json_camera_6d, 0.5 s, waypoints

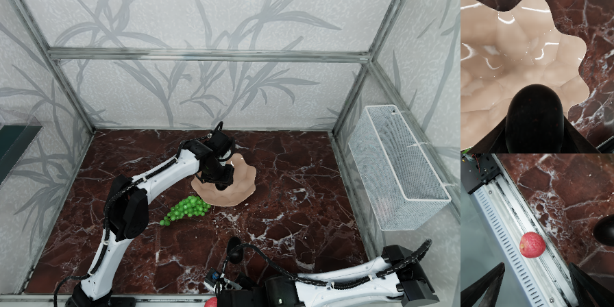R -11 408 707, -48 42 77, 52 -57 64, 94. L -23 99 955, 29 42 86, 93 10 -36, 53. Camera 902, 1 -63 -78
{"right": {"position": [-0.011, 0.408, 0.707], "rotation": [-0.706, -0.706, -0.055, 0.518, -0.569, 0.639], "gripper": 0.094}, "left": {"position": [-0.023, 0.099, 0.955], "rotation": [0.233, -0.902, 0.363, 0.928, 0.095, -0.360], "gripper": 0.053}}

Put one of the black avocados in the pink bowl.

{"right": {"position": [-0.016, 0.403, 0.707], "rotation": [-0.658, -0.751, -0.059, 0.556, -0.537, 0.634], "gripper": 0.094}, "left": {"position": [-0.018, 0.095, 0.950], "rotation": [0.214, -0.903, 0.372, 0.929, 0.070, -0.363], "gripper": 0.047}}
